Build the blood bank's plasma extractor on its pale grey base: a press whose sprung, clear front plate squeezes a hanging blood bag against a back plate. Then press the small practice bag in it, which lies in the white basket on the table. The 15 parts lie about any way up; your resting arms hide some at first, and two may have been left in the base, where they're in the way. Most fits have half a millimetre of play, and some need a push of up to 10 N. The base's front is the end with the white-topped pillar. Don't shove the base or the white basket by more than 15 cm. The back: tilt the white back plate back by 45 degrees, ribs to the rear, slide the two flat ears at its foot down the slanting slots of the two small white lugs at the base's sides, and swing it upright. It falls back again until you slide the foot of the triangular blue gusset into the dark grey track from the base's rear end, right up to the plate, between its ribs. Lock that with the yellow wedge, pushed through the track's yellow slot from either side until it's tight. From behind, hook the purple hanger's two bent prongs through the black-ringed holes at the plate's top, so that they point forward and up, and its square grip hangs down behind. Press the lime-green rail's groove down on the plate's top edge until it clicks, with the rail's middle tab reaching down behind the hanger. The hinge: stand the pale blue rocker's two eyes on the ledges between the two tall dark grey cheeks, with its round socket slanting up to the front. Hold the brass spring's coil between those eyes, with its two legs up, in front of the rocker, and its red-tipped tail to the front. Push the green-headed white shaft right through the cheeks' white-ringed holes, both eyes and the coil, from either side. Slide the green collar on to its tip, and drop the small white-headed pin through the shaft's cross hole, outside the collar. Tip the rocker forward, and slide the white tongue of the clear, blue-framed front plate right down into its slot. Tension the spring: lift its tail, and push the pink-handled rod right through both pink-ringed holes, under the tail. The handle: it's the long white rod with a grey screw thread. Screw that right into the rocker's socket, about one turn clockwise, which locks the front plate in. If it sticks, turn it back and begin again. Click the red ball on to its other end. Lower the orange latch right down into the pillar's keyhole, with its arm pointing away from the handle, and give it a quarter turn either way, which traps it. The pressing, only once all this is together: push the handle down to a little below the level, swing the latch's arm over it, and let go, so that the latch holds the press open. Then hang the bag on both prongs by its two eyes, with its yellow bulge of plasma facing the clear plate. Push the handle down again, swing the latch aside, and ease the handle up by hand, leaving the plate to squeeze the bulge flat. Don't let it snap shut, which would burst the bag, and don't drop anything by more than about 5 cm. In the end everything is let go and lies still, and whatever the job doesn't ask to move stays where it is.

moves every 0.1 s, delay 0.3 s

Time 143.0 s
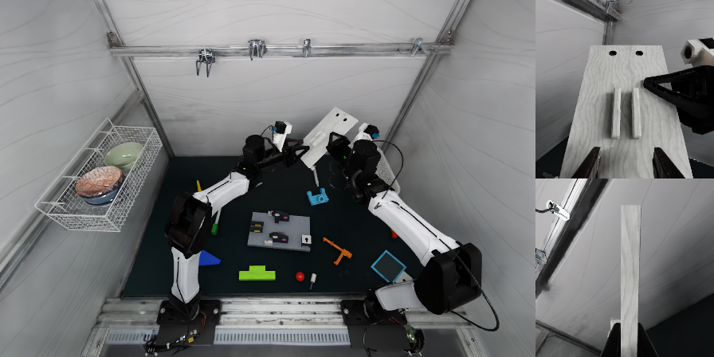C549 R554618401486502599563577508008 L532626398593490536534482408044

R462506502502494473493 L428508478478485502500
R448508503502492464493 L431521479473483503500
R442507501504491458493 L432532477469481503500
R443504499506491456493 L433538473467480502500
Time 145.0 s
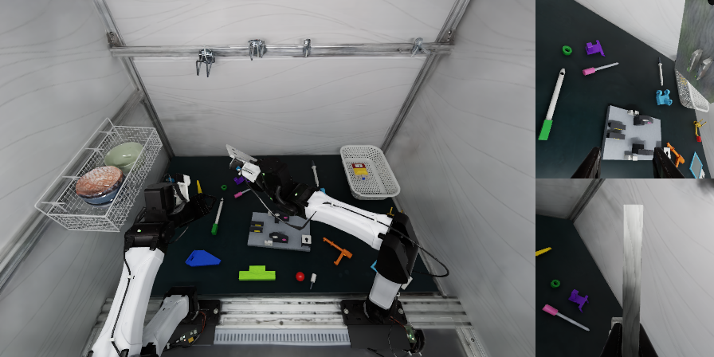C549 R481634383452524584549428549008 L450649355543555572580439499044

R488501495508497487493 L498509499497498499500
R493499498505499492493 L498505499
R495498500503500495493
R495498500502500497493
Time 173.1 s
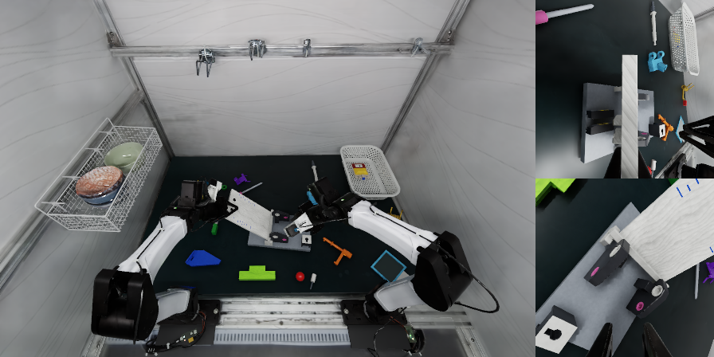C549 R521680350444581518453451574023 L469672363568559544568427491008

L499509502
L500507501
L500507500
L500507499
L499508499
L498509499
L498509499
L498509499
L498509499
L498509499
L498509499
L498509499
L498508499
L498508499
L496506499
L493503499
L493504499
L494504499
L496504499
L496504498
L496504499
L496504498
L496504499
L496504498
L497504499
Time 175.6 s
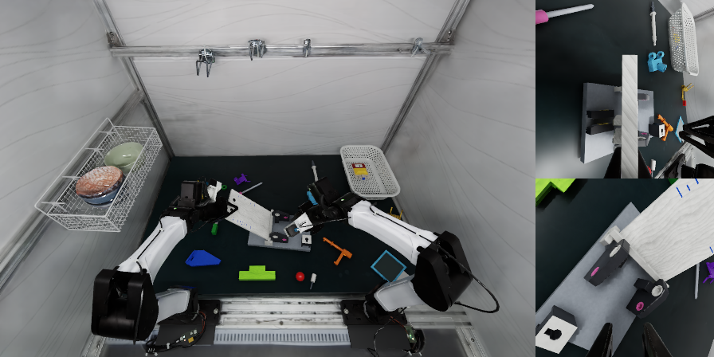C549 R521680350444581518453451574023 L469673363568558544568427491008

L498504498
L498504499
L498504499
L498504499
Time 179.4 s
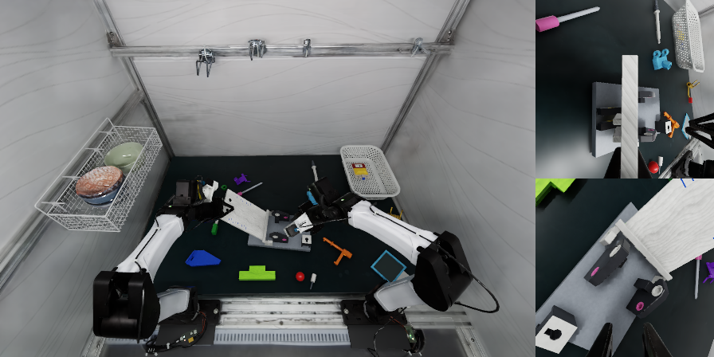C549 R521680350444581518453451574023 L464673362566561543571430489008

L504486505501499495493
L504486505502499495493
L504486505502499495493
L504487506502499495493
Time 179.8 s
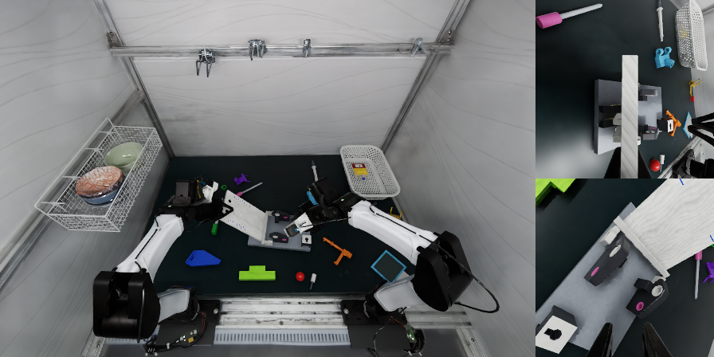C549 R521680350444581518453451574023 L464673362566562542571431490008

L504487506503499495493
L504488506504500496493
L503490505504501497493
L503491504504501498493
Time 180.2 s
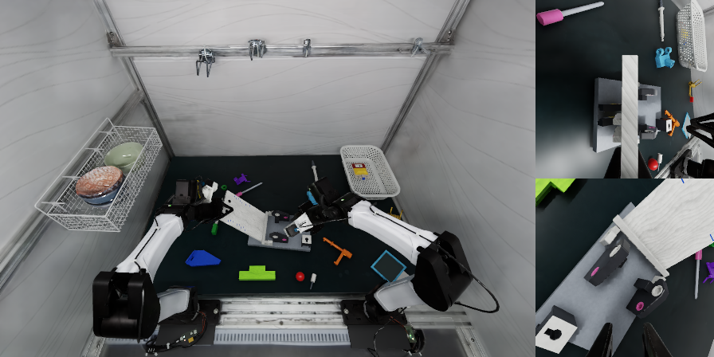C549 R521680350444581518453451574023 L464673361566562542571430492008

L502493503504501498493
L501496502
hold
hold
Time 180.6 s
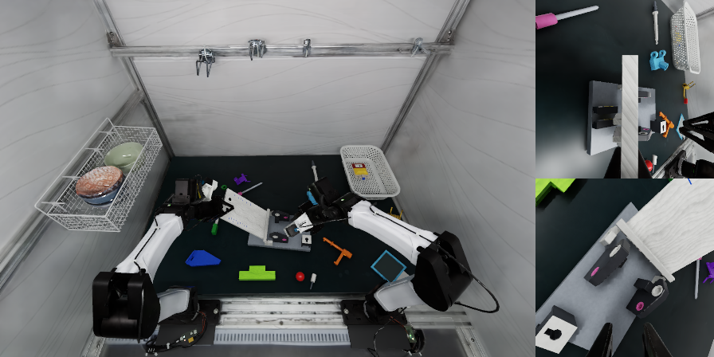C549 R521680350444581518453451574023 L465670362568560543569428491008

L499501499
L499502499
L499502499
L499502499
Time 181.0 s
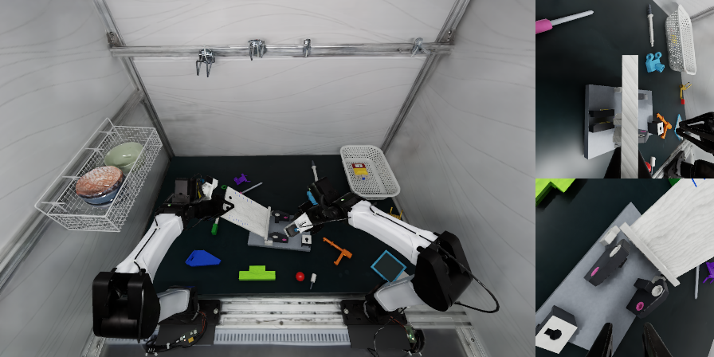C549 R521680350444581518453451574023 L465669363569558544568427489008

L499502498
L499502498
L500502498
L500502498
L500502499
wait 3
L498501504496503502493
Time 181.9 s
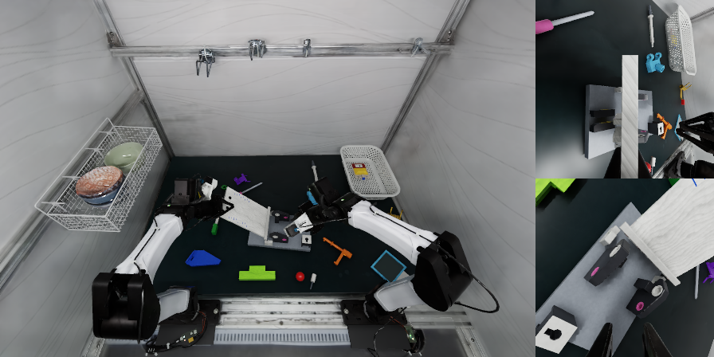C549 R521680350444581518453451574023 L465669363569558544568427490008

L497501507494505502493
L496500510492506502493
L498499507494504501493
L499499504494505501493
L500499503493505501493
L499498506493506501493
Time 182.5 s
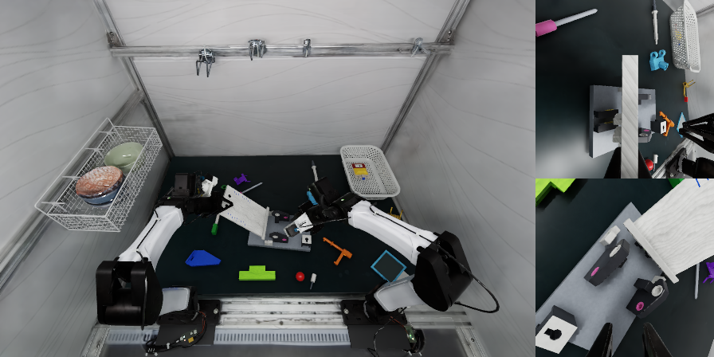C549 R521680350444581518453451574023 L464670366568561540569429490008

L498499506492506501493
L499500502493505500493
L500501499494503500493
L501502496495502499493
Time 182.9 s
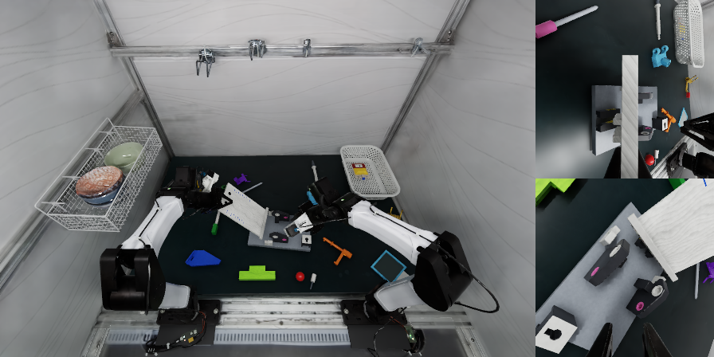C549 R521680350444581518453451574023 L463669368569564535570430490008

L502500497496501499493
L502500499497501499493
L502499500497501499493
L501500500497501499493
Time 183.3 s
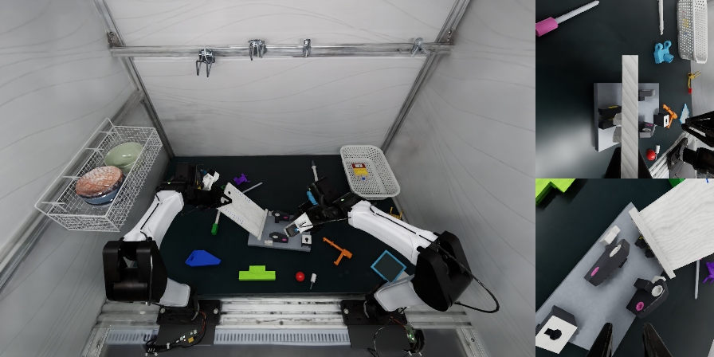C549 R521680350444581518453451574023 L463669368569566531571430490008

hold
hold
hold
hold
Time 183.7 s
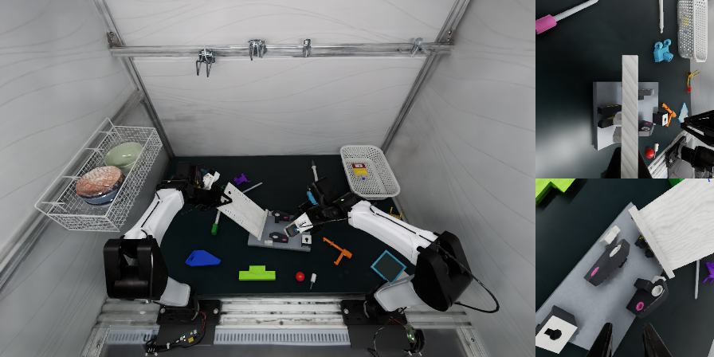C549 R521680350444581518453451574023 L463669368569566529571430490008

hold
hold
L501500502501499499493
L503500503
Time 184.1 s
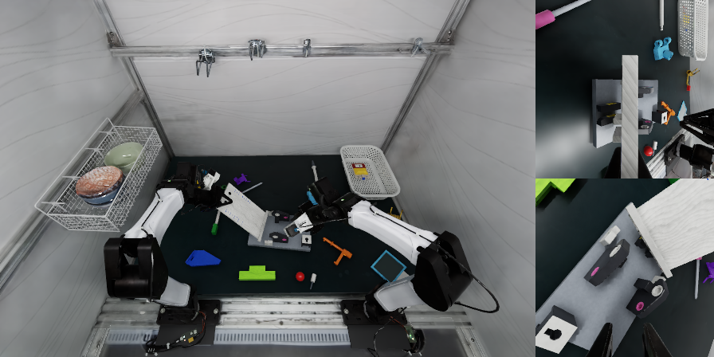C549 R521680350444581518453451574023 L463669368570566528570430491008

L504502503
L506504502
L507506501
L507509499
L508511498
L507512497
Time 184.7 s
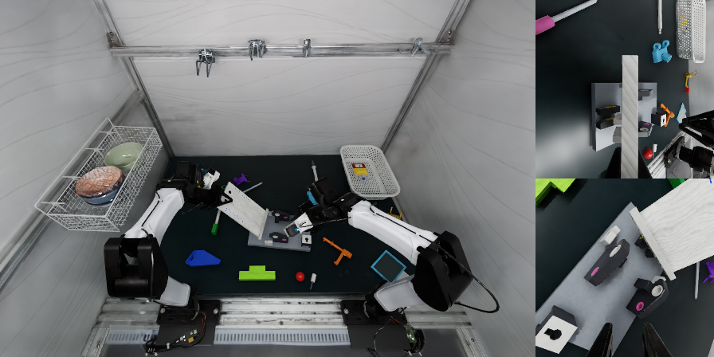C549 R521680350444581518453451574023 L463669369570565530570429491008

L505509501
L504507503
L503507506
L503506507
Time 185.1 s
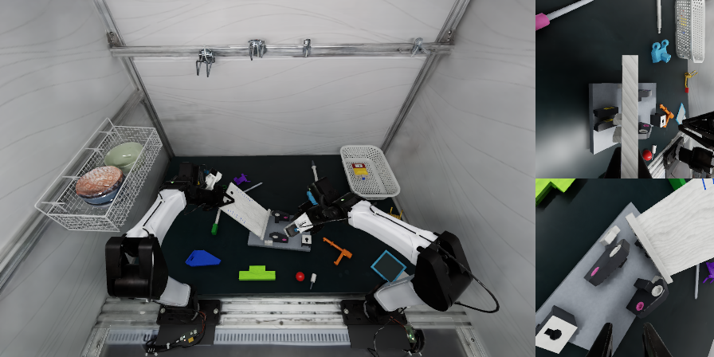C549 R521680350444581518453451574023 L465670369570565529569429491008

L502505504501498501493
L502502502503497501493
L502503499504496501493
L502503497506496501493
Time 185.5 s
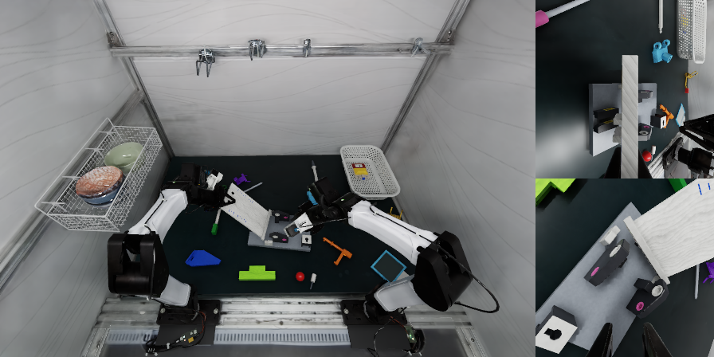C549 R521680350444581518453451574023 L466671370571565528569428492008

L503503497506496501493
L503503497506496502493
L503503496506496502493
L504503496507496502493
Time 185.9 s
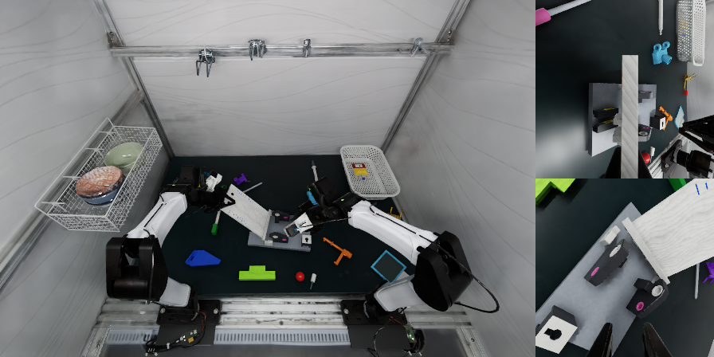C549 R521680350444581518453451574023 L466672369571564531569427494008

L504504496507495501493
L504504496507495501493
L504504496506495501493
L504504496506495501493
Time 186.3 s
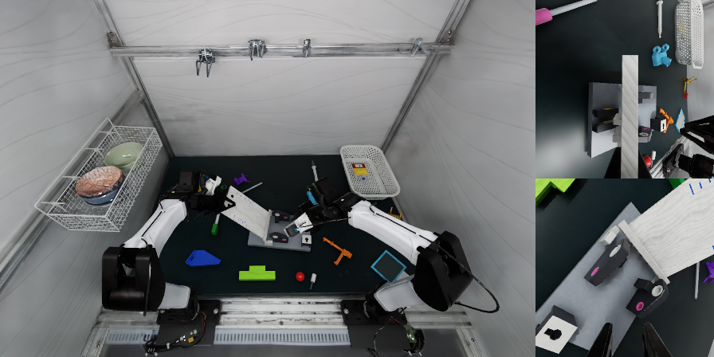C549 R521680350444581518453451574023 L466672366570563535569428493008

L504504498505496501493
L505505499504497502493
L506505501504498502493
L506506501504499502493
